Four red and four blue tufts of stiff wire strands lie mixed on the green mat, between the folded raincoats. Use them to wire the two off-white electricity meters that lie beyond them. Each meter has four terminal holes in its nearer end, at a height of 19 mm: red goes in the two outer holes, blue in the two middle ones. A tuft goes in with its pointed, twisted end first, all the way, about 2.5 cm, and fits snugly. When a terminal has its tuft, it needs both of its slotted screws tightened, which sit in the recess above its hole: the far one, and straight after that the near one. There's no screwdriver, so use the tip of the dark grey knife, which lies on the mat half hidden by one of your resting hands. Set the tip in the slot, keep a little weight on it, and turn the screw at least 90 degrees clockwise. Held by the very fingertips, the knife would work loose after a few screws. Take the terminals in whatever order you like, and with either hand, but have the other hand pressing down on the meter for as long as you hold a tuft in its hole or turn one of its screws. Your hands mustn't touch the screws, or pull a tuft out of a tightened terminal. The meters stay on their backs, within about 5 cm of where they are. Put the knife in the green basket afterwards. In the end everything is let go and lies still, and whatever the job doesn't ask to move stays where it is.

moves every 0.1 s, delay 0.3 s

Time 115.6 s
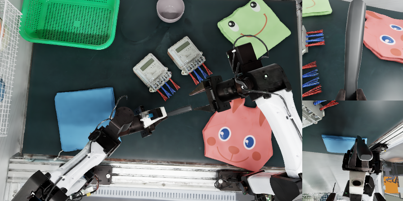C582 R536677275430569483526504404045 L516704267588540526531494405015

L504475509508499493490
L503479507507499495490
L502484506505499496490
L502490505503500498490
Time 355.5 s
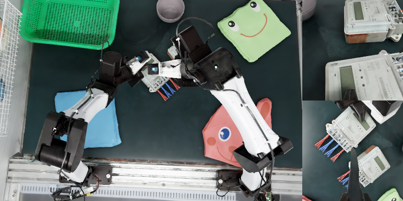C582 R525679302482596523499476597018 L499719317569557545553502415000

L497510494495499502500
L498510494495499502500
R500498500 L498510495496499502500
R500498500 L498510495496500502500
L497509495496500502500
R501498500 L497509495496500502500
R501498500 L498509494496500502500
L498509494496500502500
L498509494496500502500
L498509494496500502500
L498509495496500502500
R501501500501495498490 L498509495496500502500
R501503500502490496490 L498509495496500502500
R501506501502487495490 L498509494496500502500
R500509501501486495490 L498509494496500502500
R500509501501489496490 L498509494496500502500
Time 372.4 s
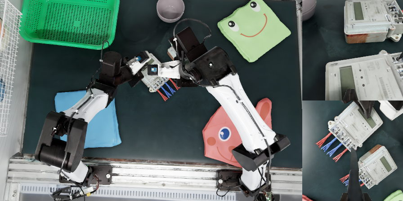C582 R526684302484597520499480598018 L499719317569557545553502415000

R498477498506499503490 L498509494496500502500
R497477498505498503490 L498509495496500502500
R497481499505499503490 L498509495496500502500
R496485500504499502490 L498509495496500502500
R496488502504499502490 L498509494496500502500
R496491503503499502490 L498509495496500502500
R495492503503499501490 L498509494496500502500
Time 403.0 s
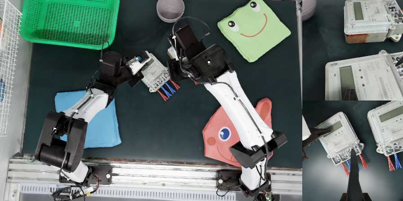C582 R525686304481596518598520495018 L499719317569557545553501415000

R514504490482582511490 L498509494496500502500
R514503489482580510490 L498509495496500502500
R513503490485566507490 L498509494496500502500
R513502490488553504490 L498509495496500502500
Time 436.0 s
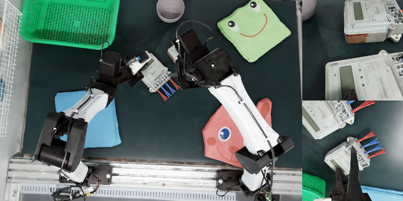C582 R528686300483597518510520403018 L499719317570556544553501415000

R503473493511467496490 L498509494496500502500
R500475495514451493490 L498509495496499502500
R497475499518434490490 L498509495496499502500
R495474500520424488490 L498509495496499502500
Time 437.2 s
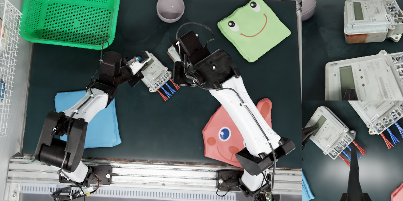C582 R529684297486598515598511515018 L499719317570556544553501415000

R483483503521414487490 L497509495496499502500
R483487502520419488490 L497509495496499502500
R485487503517435491490 L497509495496499502500
R486486503514450495490 L497509495496499502500
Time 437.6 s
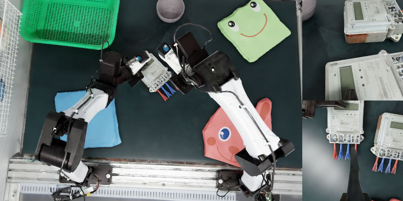C582 R527683297486598517546491588018 L499719317570556544553501415000

R487489505510468499490 L497509495496499502500
R486492507507480501490 L497509495496499502500
R485494508505488503490 L497509495496500502500
R485494509505492504490 L497509495496500502500
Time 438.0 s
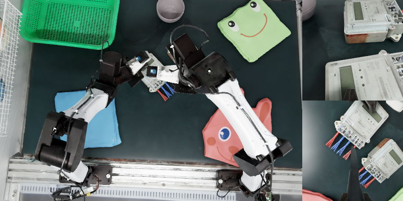C582 R526683296487598518504483598018 L499719317570556544553501415000

R487492507505494505490 L498509495496500502500
R487489506505496505490 L498509495496500502500
R487487505505496506490 L498509495496500502500
R488488505505496506490 L498509495496499502500
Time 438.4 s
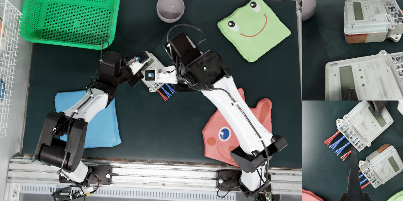C582 R525686298489598516497483599018 L499719317570556544553501415000

R488487505505496506490 L498509495496499502500
R488486505505496506490 L498509495496500502500
R488486504505497506490 L497509495496499502500
R488486504505497506490 L497509495496499502500
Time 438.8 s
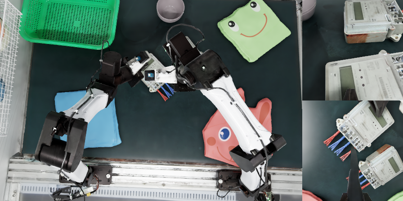C582 R525686298489598516497483599018 L499719317570556544553501415000

R489487504504497506490 L498509495496500502500
R490488503504497505490 L497509495496500502500
R490489504504498505490 L497509495496500502500
R491492504503499505490 L498509495496500502500
R496495501501500503490 L498509495496499502500
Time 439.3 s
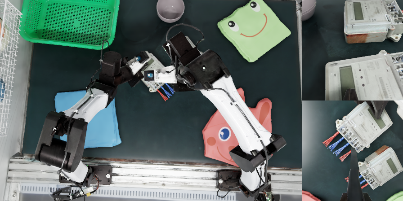C582 R524685298487597518495481598018 L499719317570556544553501415000

R496496500 L498509495496500502500
R499498499 L498509495496500502500
R504500497 L497509495496499502500
R506502497 L498509495496500502500
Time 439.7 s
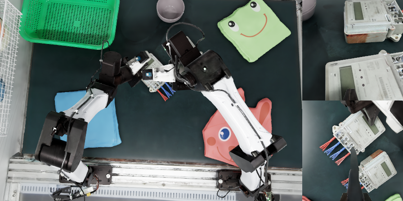C582 R521683300482596521495478597018 L499719317570556544553501415000

R506502497 L498509495496500502500
R506501497 L498509495496500502500
R505501497 L498509495496499502500
R504501498 L498509495496499502500
R504501500 L498509495496499502500
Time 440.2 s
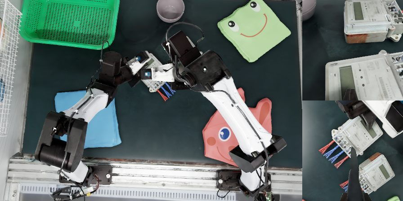C582 R521683299482596520495478597018 L499719317570556544553501415000

R503500501 L497509495496500502500
R502500501 L497509495496499502500
R502500501 L497509495496499502500
L498509495496500502500
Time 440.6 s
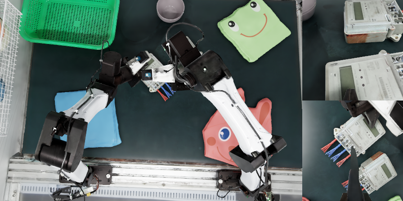C582 R521683299483597519494480598018 L499719317570556544553501415000

L497509495496499502500
L498509495496500502500
L498509495496500502500
L497509495496500502500
L498509495496500502500
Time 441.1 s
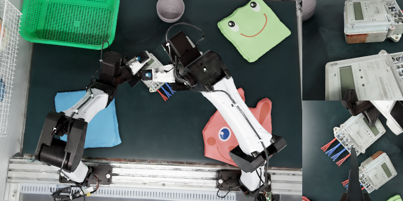C582 R521683299483597520495479598018 L499719317570556544553501415000

L498509495496500502500
L498509495496500502500
L498509495496499502500
L498509495496500502500
L498509495496500502500
L497509495496499502500
L498509495496499502500
L498509495496500502500
R499503501500499499490 L497509495496500502500
R498506502500498499490 L497509495496499502500
R498506502 L498509495496500502500
R499506503 L498509495496500502500
R499506502 L498509495496500502500
R499505502 L498509495496499502500
R498506502 L498509495496500502500
R499506502 L498509495496500502500
R499505502 L498509495496500502500
R499506502 L498509495496499502500
R499506501 L498509495496499502500
R499505501 L498509495496499502500
R500505501 L497509495496499502500
R500505501 L497509495496499502500
R500502500 L497509495496499502500
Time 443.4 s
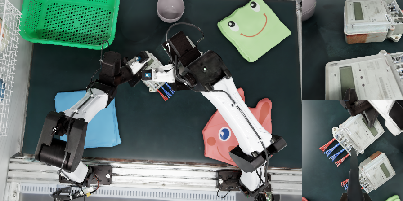C582 R521683299483596520493478597018 L499719317570556544553501415000

L497509495496499502500
L497509495496499502500
L497509495496499502500
R500501500 L497509495496499502500
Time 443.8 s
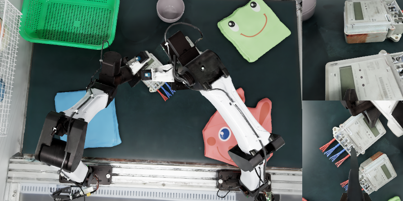C582 R521685300483597519493479598018 L499719317570556544553501415000

R500502500 L497509495496499502500
R500502500498509501490 L497509495496499502500
R501503501496517503490 L497509495496499502500
R502504502492538507490 L497509495496500502500
R502504502489555511490 L497509495496499502500
R502504502486568514490 L497509495496500502500
R503505501484575515490 L498509495496500502500
R504505501483579516490 L498509495496500502500
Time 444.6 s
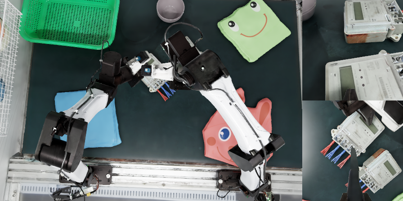C582 R521685300484597519526485595018 L499719317570556544553501415000

R504505500483582517490 L498509495496500502500
R504505499483583517490 L498509495496500502500
R504505498483583517490 L498509495496500502500
R504505497483583516490 L498509495496500502500
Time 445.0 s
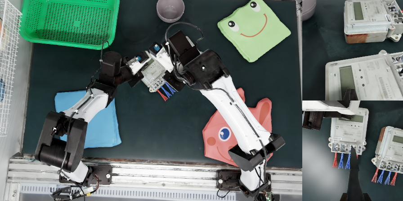C582 R522685300484597518584504554018 L499719317570556544553501415000

R504505496483583516490 L498509495496500502500
R503506496483583516490 L498509495496499502500
R502506495483583516490 L498509495496499502500
R501505494483581516490 L498509495496500502500
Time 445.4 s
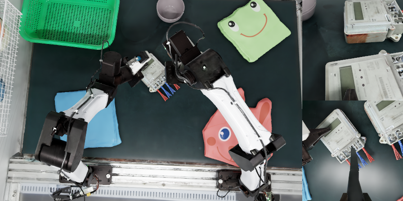C582 R523685299484597518596520479018 L499719317570556544553501415000

R500505494484580516490 L497509495496499502500
R500505494486566513490 L497509495496499502500
R500505495489552510490 L498509495496500502500
R500505496492533506490 L497509495496500502500
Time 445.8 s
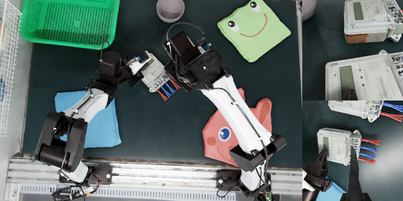C582 R524685298483597517551524417018 L499719317570556544553501415000

R501505497495520503490 L498509495496500502500
R501504497496511501490 L498509495496500502500
R501504497497507500490 L498509495496499502500
R501504498498504500490 L498509495496499502500
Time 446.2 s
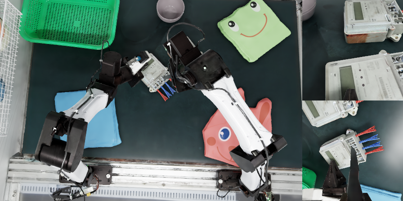C582 R523685298482597517520521404018 L499719317570556544553501415000

R501504498499503500490 L498509495496500502500
R501504498 L497509495496500502500
R501504498 L497509495496499502500
R500504499 L498509495496500502500
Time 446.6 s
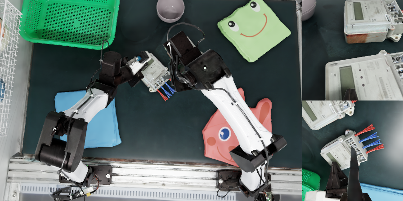C582 R523685298482597517516520403018 L499719317570556544553501415000

R500504499 L498509495496500502500
R500504499 L498509495496500502500
R500503499 L498509495496500502500
R500503499 L498509495496500502500
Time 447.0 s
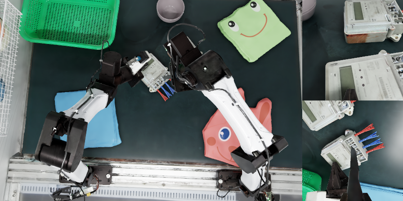C582 R523685298482597518515520403018 L499719317570556544553501415000

R500503499 L498509495496499502500
R500503500 L498509495496500502500
R500503500 L498509495496500502500
R500503500 L497509495496499502500
R500503500 L498509495496499502500
R503486496502499502490 L498509495496500502500
R505469492506499504490 L498509495496500502500
R505469492506499504490 L497509495496499502500
R505470492505500504490 L498509495496499502500
R505470493505500504490 L498509495496500502500
R505471493505500504490 L497509495496500502500
